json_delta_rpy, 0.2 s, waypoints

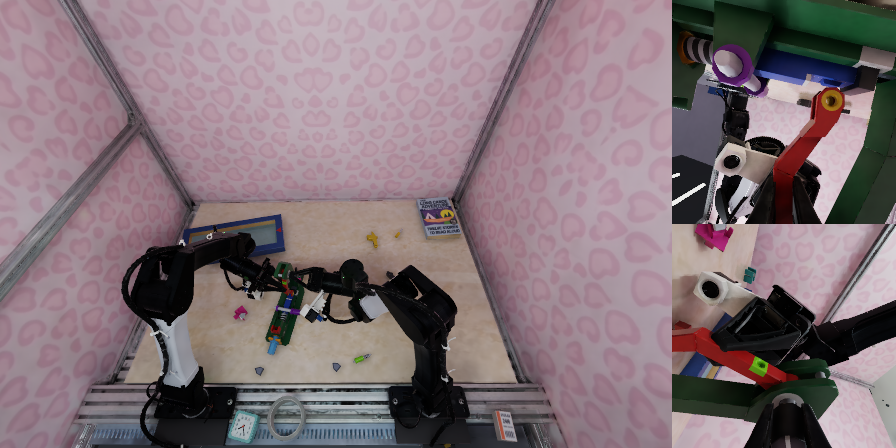R 295 53 159, 21 98 -1, -37 9 93, 20. L 290 96 103, -29 -87 -41, 95 -20 -23, 12. Camera -114 -80 884, 64 1 -77, 0 -100 -2

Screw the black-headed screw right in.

{"right": {"position": {"x": 1.0, "y": 0.7, "z": 0.9}, "rotation": {"roll": 2.4, "pitch": 9.6, "yaw": 0.3}, "grip": 0.18}, "left": {"position": {"x": 0.0, "y": 0.0, "z": 0.1}, "grip": 0.00}}
